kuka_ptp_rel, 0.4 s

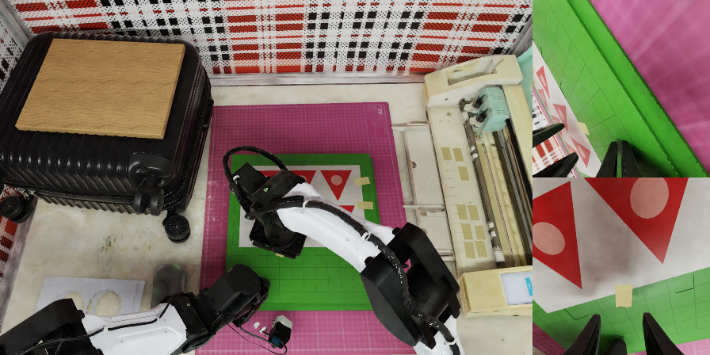R joints 46 126 99 -64 -1 63, 293 -4 45, -2 0 -100, -32 -95 1, 41. L joints -54 92 28 15 -6 84, 220 29 22, 47 -47 -75, -52 54 -66, 3. Camera 9 -13 902, 46 4 -89, 1 -100 -4

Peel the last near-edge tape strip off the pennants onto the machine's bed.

R: PTP_REL {A1 -0.01, A2 0.00, A3 -0.19, A4 0.14, A5 0.05, A6 -0.03}
R: GRIP(41.3)
